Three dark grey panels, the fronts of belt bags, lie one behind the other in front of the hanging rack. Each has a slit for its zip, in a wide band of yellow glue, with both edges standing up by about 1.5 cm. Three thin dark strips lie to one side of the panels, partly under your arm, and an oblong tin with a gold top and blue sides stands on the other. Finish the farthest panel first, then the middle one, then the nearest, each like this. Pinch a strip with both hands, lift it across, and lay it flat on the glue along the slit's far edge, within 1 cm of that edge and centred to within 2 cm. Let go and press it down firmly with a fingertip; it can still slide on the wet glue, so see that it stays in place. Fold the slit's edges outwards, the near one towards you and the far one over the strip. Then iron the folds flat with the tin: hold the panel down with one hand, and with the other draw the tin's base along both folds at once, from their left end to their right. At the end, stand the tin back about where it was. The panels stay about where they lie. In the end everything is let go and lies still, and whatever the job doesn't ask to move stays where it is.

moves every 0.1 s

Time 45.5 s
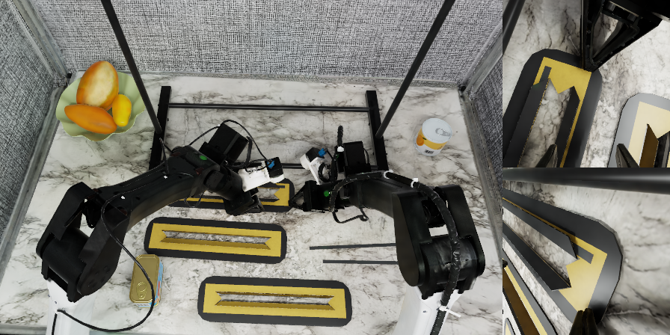C560 R524721353429569515570567525000 L504712348555583508528491404044

R508529488492502491500 L478475493503479500500
R508529488492502491500 L478476493504480500500
R508529488492502491500 L477478491504480500500
R508529488492502491500 L473481485503481500500
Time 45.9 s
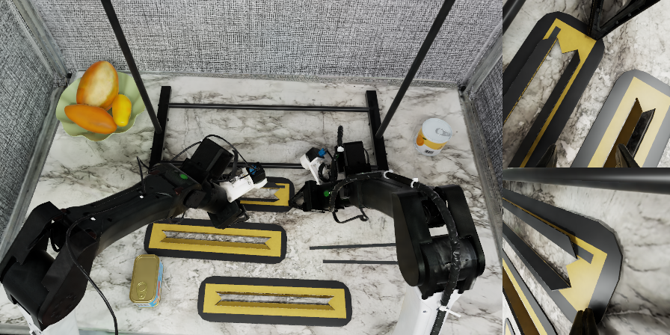C560 R524721353429569515570567525000 L494710342549586517546491412044

R508529488492502491500 L472479484503481500535
R508529488492502491500 L472478485504481500535
R508529489492502491500 L470481483503481500518
R508529488492502491500 L468483481503481501500
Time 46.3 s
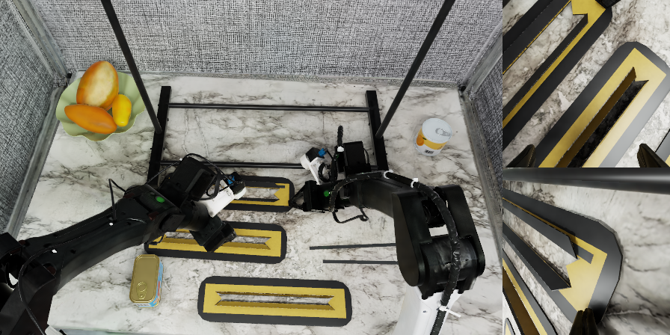C560 R524721353429569515570567525000 L486707334544587524559492420079

R508529488492502491500 L467485481503480501500
R508529489492502491500 L466486480502480502500
R508529488492502491500 L476488488502485501500
R508529488492502491500 L474491487501485502500
